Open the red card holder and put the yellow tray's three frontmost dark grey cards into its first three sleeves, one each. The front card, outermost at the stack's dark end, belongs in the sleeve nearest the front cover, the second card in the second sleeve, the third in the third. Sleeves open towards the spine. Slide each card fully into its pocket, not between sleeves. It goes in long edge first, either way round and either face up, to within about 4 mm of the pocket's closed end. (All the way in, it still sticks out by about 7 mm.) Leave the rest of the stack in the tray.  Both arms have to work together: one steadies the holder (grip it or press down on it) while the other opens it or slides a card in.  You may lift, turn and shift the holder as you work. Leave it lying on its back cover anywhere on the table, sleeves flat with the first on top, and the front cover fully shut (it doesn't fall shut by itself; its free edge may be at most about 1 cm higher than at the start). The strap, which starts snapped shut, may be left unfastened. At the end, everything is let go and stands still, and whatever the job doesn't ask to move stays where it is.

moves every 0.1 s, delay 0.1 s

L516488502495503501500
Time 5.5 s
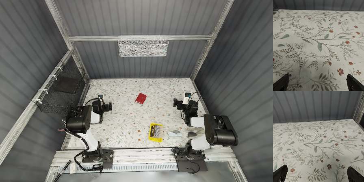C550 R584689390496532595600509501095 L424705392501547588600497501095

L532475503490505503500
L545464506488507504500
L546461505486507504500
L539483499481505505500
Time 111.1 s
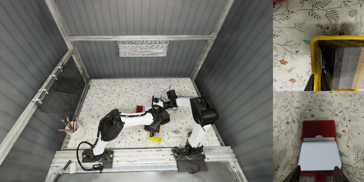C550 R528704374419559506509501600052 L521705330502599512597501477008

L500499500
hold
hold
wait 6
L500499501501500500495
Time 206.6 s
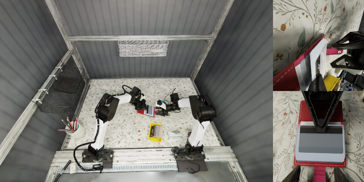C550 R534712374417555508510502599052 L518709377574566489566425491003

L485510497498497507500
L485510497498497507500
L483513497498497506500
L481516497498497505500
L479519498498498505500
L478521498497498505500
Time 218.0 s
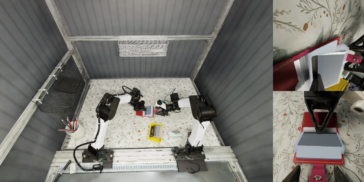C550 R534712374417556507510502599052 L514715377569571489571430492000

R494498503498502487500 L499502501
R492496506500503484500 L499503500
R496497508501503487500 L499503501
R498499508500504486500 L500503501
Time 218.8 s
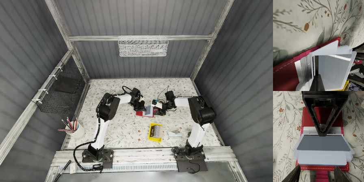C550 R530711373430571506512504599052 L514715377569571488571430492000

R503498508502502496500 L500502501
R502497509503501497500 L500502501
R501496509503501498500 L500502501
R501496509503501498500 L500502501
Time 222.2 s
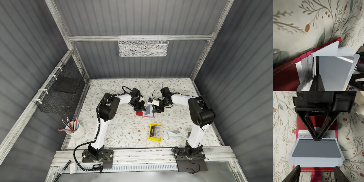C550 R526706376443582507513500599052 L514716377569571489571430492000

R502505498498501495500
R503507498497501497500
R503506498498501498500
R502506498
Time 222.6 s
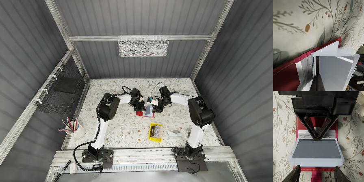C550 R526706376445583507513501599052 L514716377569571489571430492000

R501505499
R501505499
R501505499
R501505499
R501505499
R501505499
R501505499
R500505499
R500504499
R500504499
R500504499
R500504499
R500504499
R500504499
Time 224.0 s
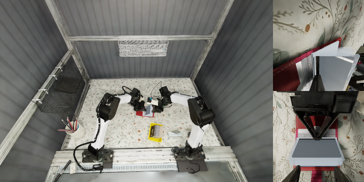C550 R527707376446584507514501599052 L514716377569571489571430492000

R500503499
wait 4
R499502500
R498502500
R497502500
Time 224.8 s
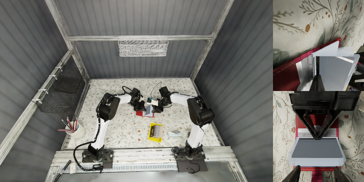C550 R527708376446584506514502599052 L514716377569571489571430492000

R496501500
R496500501
R496500502
R496499503
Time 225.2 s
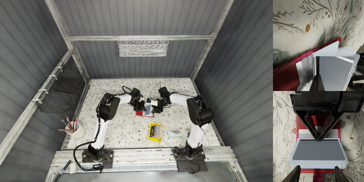C550 R526708375446584506514502599052 L514716377569571489571430492000

R495498503
R495497504
R494496504501500502500
R493496504
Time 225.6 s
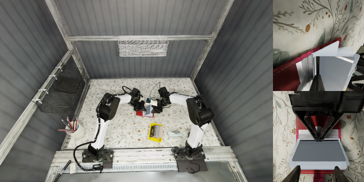C550 R525708376447584506514502599052 L514716377569571489571430492000

R494496503
R494496503
R494496503
R494496503
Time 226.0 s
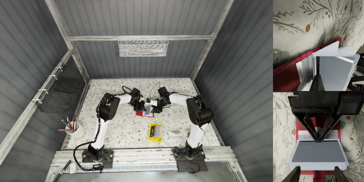C550 R525708376446584506515502599052 L514716377569572489571430492000

R494496503502499502500
R495497503502499502500
R495497502
R495497503502499502500
R495497502
R495497502
R495497502
R495497502
R495497502
R495497502
R496497502
R498498501
R499498501
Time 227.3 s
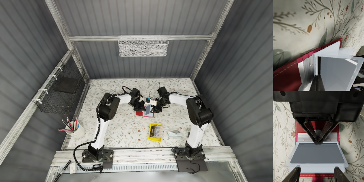C550 R524708376446584507514501599052 L514716378569572489571430492000

L501499499
L501499499
L501499499
L502498499
L502498499
L501498499
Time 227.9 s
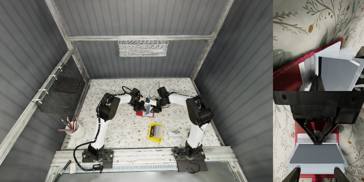C550 R524708376445584507514501599052 L514716378569572489572431492000

L502498499
L502497499
L502497499
L502497499
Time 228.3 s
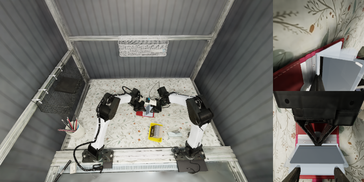C550 R523707376445583507514501599052 L514717377568572489572431492000

L502497499
L502497499
L502497499
L502497499
L502497499
L499494500
L497491500
L493488500
L490484500
L477476499
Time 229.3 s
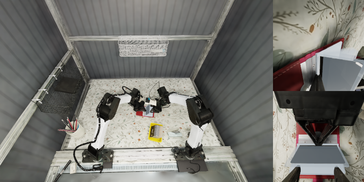C550 R523707376445583507514501599052 L514717377568572489572431491000

L467469497
L463465498500500500500
R499501500 L462462495503500502514
R497502500 L465459489506502504512
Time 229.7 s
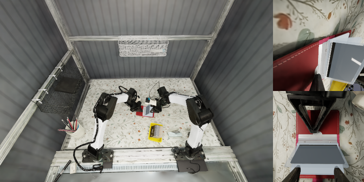C550 R523707376445583506514501599052 L503713374565574486574433495008

R496502501500500501500 L465461484507502506508
R496502502 L463464483509501509518
R494502502 L461469481509501512518
R493501503501500502500 L460473479509500514509
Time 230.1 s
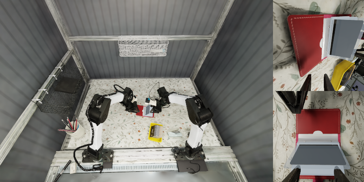C550 R523709376445583506514502599052 L493706366558581488580441490030

R491500503 L459474479510500514519
R490499503501500503500 L458475478510500515519
R490498503501500503500 L458476478510500515509
R488498503502500503500 L458476478510500515518
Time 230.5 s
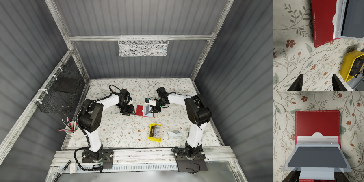C550 R522709376444583506514502599052 L484702358547588492587453486049

R487498503502500503500 L458478477509499516518
R486499503 L458479477509499516510
R481499504 L469483485507499512500
R476500506 L480487494505500507500
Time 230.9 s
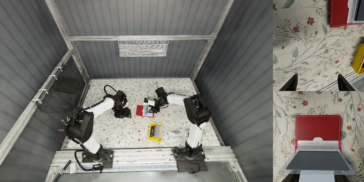C550 R519709377443582506513502599052 L473698351534594498593467484066

R470502507501501501500 L489490500503500504500
R470504507501501499500 L493492501503500502500
R476504507501502498500 L495491502
R481505508501503497500 L496491503
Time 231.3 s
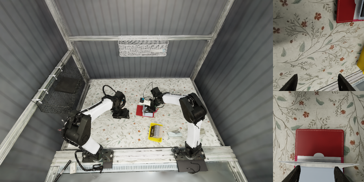C550 R509710377442582504511503599052 L471698350531595499594470483066

R486506508502503496500 L496491503
R489507507502503496500 L496491502
R491507505501503495500 L496491502
R494505505501503496500 L496491502
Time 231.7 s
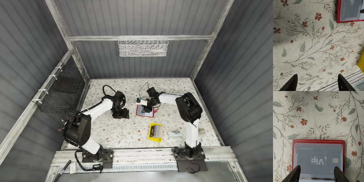C550 R504712378444583504512503599052 L471698350531595499594470483066

R495505506502503496500 L496491502
R496507504501502496500 L496491502
R497507503501502497500 L497491502
R497507502501502497500 L498491502
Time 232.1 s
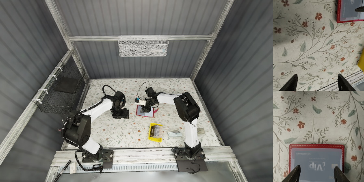C550 R502713379446584504512503599052 L471697350530595500594470483066

R498506502501502497500 L499494502
R498505503502501497500 L499496503
R499504503502501497500 L500498503
R500503503502501498500 L500498503
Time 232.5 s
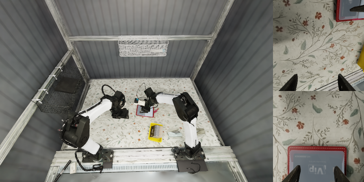C550 R502714379447584504513503599052 L470696350530595500594470482066

R500502502 L500498504
R500502502 L500498504
R500502502 L500498504
R500502502 L500498504
R500502502 L500498504
R500501502 L500498504
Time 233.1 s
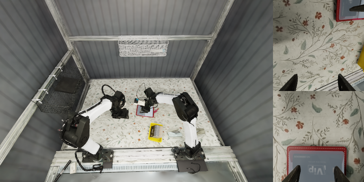C550 R502714379447585505513502599052 L470696350530595500594470482066

R500501502 L501498503
R500501502 L501498503
L501498503
L501498502
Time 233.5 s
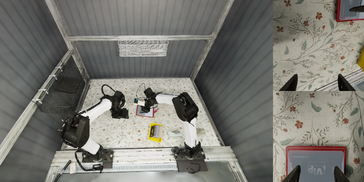C550 R502714379448585506513501599052 L470696350530595501594470482066

L501498502
L501498502
L501498502
L501498502
L501498502
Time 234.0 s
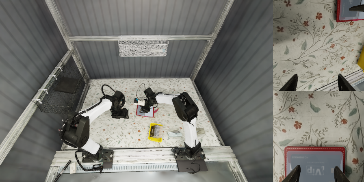C550 R502714380448585506513501599052 L470696350530595501594470482066

L501498502
L501498502
L501499502
hold
hold
